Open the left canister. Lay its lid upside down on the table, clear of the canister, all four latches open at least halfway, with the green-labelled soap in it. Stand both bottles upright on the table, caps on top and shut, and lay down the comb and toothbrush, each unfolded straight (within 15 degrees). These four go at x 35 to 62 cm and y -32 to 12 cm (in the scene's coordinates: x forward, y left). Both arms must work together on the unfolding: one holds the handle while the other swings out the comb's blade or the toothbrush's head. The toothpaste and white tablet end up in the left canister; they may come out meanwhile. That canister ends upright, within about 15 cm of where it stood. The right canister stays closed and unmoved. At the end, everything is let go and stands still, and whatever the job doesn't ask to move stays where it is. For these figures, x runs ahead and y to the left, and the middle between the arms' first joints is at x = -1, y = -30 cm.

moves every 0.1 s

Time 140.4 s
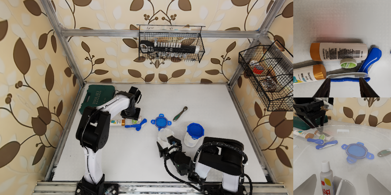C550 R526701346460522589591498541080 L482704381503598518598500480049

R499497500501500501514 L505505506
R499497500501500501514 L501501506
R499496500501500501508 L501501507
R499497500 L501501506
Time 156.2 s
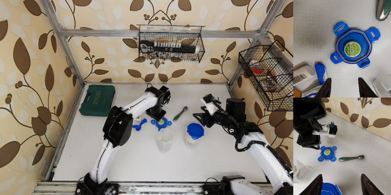C550 R566662365446551567578500563061 L516701378505599509577502436046

L428478507502539502505
L432480505502541502505
L437480506504543500505
L439479507505543500500
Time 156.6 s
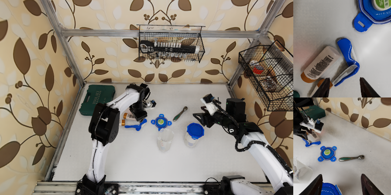C550 R566662365446551567578500563061 L488702379501600500548500412051

L439484510506542500500
L440488512507541500500
L441499508505536500500
L442505505503532501500
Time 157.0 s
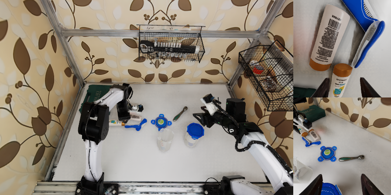C550 R566662365446551567578500563061 L469705380500600497521497402052

L454504503503524500505
L465500503504518500505
L482494504505512500500
L492490504505508500500
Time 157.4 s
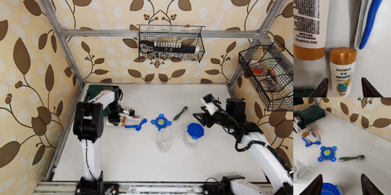C550 R566662365446551567578500563061 L456711379499600494504494400056

L497487504505505500500
L498487503505503500500
L498487503505502500500
L498487503504501500500
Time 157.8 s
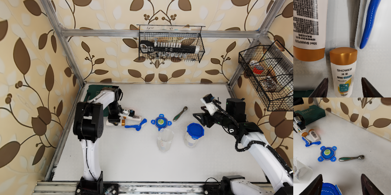C550 R566662365446551567578500563061 L456711380499600495500495400056

L498486502504501500500
L498487503504500500500
L498490502503500500500
L499496500
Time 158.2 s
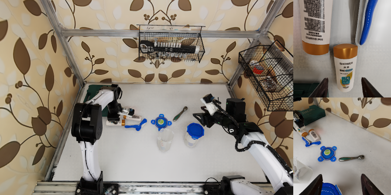C550 R566662365446551567578500563061 L456707381499600499499499400056

L499501499
L499503499
L499502499
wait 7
L501507501500499499500
L501512503501499499500
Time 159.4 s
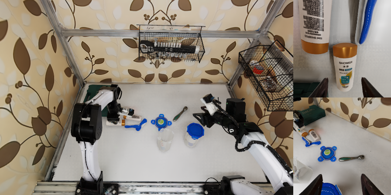C550 R566662365446551567578500563061 L456708380499600499499499400056

L501517503
L501519504
L501519504500498500500
L501518503
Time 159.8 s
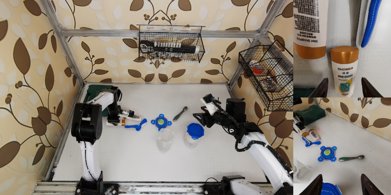C550 R566662365446551567578500563061 L455711380499600500499500400056

L501515503
L500514502
L500513502
L500514501
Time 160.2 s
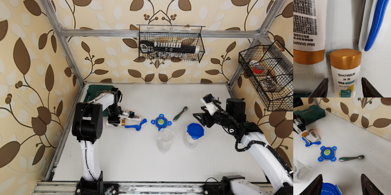C550 R566662365446551567578500563061 L456714380499600500499500400056

L500514500
L500513501
L500511501
L500509502
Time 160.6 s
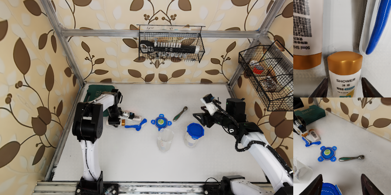C550 R566662365446551567578500563061 L456716380499600500499500400056

L500508501
L500507501
L500507501
L500507500
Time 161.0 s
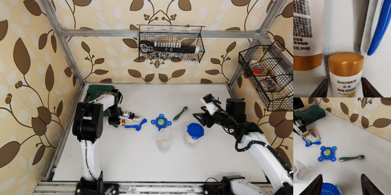C550 R566662365446551567578500563061 L456717380499600500500500400056

L500506500
L500503501
hold
hold
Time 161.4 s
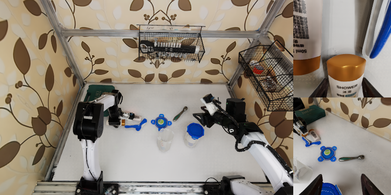C550 R566662365446551567578500563061 L455718380499600499501499400056

L500500501500500500491
L500500501500500500491
L500500501500500500482
L500500500500500500482
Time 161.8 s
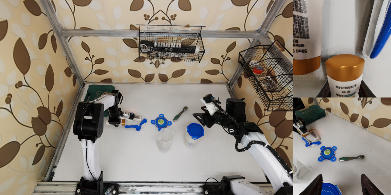C550 R566662365446551567578500563061 L455718380499600499501499400041

L500500500500500500482
L500500500500500500482
L500500501500500500491
L500500500500500500491
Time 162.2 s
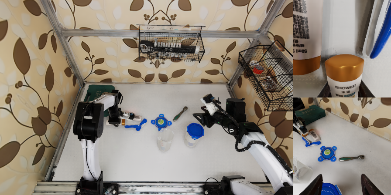C550 R566662365446551567578500563061 L455718380499600499501499400040

L500500500500500500491
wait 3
L500488496498499500490
L499477492496498500490
L500461505502493500490
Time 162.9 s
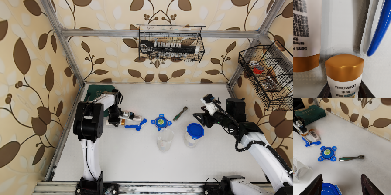C550 R566662365446551567578500563061 L455716380499600497502497400040

L501449518510489499490
L501445528518483499490
L501443532523479499490
L501443536527477498490
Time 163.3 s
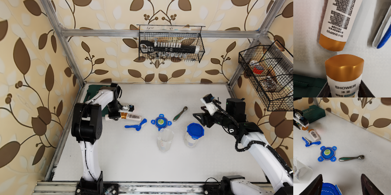C550 R566662365446551567578500563061 L455706386498600508518509402040

L504443543530476497490
L508447548532476494490
L510449551533477491490
L512452548534479488490
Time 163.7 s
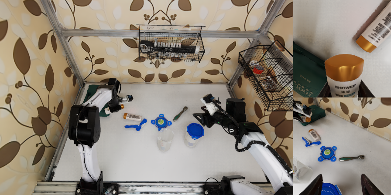C550 R566662365446551567578500563061 L455699396496596527538526411040

L512454544535481485490
L510458538535482483490
L509460537535483482490
L508460538536483481490
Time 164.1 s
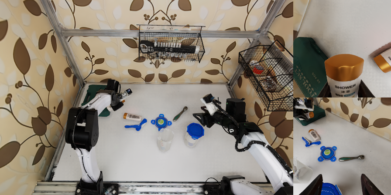C550 R566662365446551567578500563061 L456696404500586550560541431040

L508459539537483480490
L507457539537483480490
L506454539538483480490
L505451539539483480490
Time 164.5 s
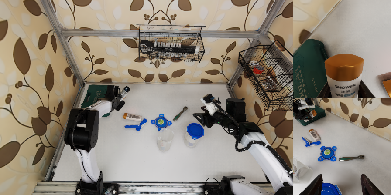C550 R566662365446551567578500563061 L457697410502575566575543449040

L504451537539483480490
L503453535539482480490
L502458534538482480490
L503465531536482480490
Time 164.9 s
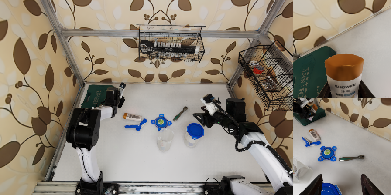C550 R566662365446551567578500563061 L456694419498553585590539478040

L504467528535483480490
L505465525535483480490
L505464523536484480490
L507466522535486480490
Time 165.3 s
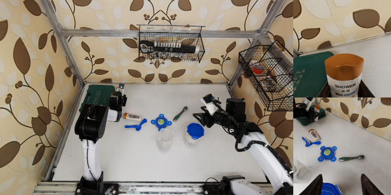C550 R566662365446551567578500563061 L457696425491537592596528498040

L508469523534489480490
L507473527532492481490
L507473532531494482490
L506474529528496485490
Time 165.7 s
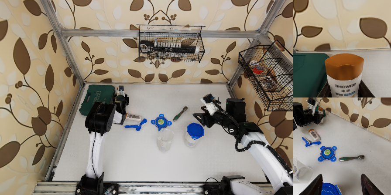C550 R566662365446551567578500563061 L458702433486520597599511512040

L507477524523497489490
L506476513518498492490
L505476506513499495490
L505476501510500497490
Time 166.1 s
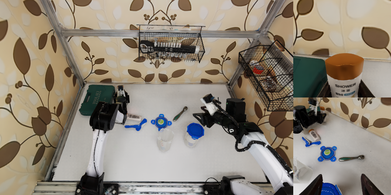C550 R566662365446551567578500563061 L458702438484511598599504515040

L506477501509500498490
L506477501509500498490
L506476501509500498490
L506478501508500498490
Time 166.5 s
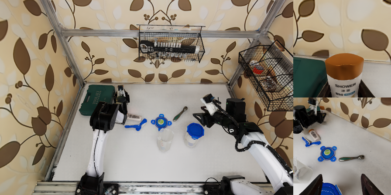C550 R566662365446551567578500563061 L459700438484508598599503516040

L505481501507501499490
L503485502505500499490
L500489502503500499490
L499494501
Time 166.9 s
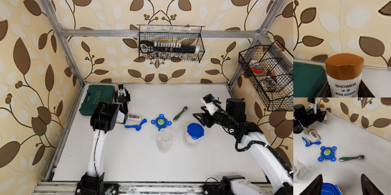C550 R566662365446551567578500563061 L460697438484504599599501516040

L500497500
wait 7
L500501500501500500490
L500503500
L500507500502500501490
L499510500
L500513500
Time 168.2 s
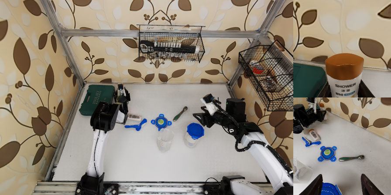C550 R566662365446551567578500563061 L460696438484502599599500516040

L500516500
L500522500
L499525500
L500523500
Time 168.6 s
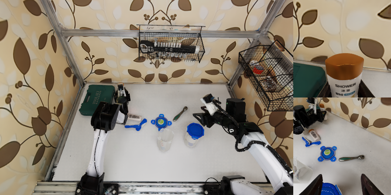C550 R566662365446551567578500563061 L460697438484501599599499516040

L500522500
L499519500
L499518500
L499518499
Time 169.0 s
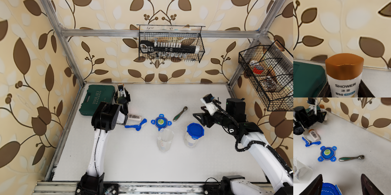C550 R566662365446551567578500563061 L460698438484500599599499516040

L499518499
L499517499
L499518499
L499518499
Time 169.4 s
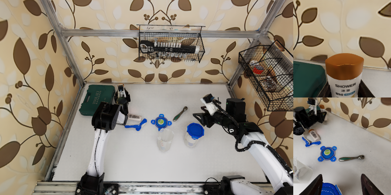C550 R566662365446551567578500563061 L460699438484500599599499516040

L499516499
L499510500
hold
hold
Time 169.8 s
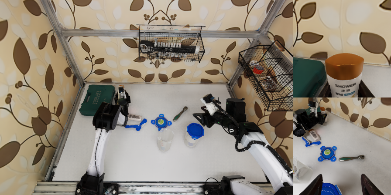C550 R566662365446551567578500563061 L460702438484501599599500516040

hold
hold
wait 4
L500501500499500500508
hold
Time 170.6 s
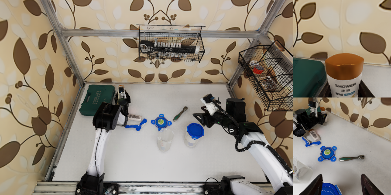C550 R566662365446551567578500563061 L460702438484501599599501516040

hold
hold
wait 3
L500501500499500500514
L500501500499500500506
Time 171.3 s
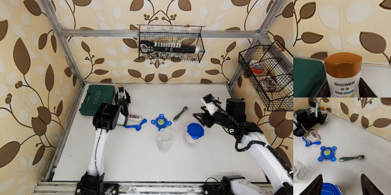C550 R566662365446551567578500563061 L460702438484501599599501516047

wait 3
L500498499
L500498500
L500498500
L500498500
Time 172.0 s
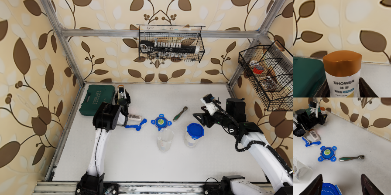C550 R566662365446551567578500563061 L460703438484502599599501516046

L500498499501500500514
L500498500501500500514
L500498500501500500508
hold
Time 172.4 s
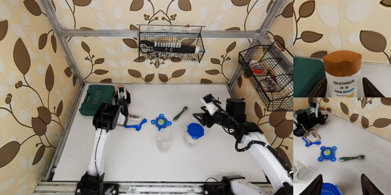C550 R566662365446551567578500563061 L460703438484502599599501516060

hold
hold
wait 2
L500499500
L499498499501500500500
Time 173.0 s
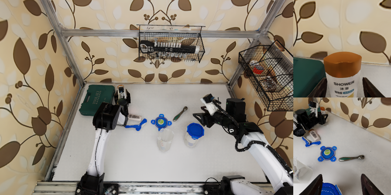C550 R566662365446551567578500563061 L460702438484501599599501516060

L500492493501499499500
L500486486
L502489475497499497500
L506486469495500495500
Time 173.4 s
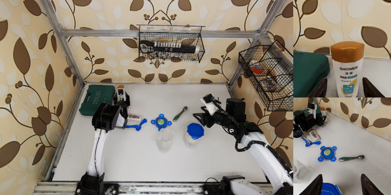C550 R566662365446551567578500563061 L459704433483506598599502517060

L511488470490500489500
L513497472485500484500
L512504475480499479500
L511510475477498477500
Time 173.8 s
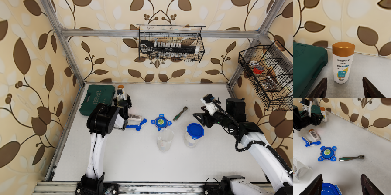C550 R566662365446551567578500563061 L462699424486519597598489517060

L509515474474497475500
L508520472472496475500
L508524469471495475500
L509527467470494476500
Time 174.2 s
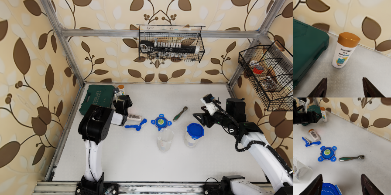C550 R566662365446551567578500563061 L463699420487538591593473524060

L512526467469493476500
L514520469470492476500
L514514470471490477500
L512512467472488478500
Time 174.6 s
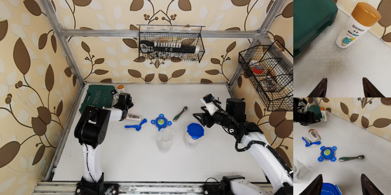C550 R566662365446551567578500563061 L467705412493565576581460542060

L510512465471487479500
L510512463470486480500
L511508463469485482500
L511506464469484483500
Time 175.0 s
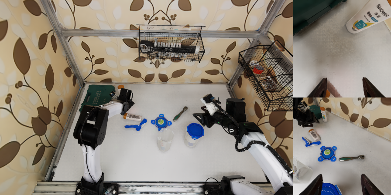C550 R566662365446551567578500563061 L469706407498580560568457559060

L509507462468483484500
L507513458466482486500
L505520455463481488500
L504521453462480490500
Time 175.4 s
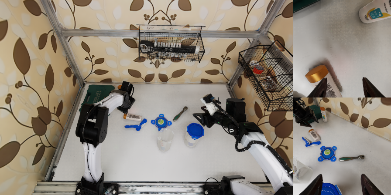C550 R566662365446551567578500563061 L474703402504592539549464579060

L505518453462480492500
L506514453462480493500
L506511460465481494500
L505510466467482495500
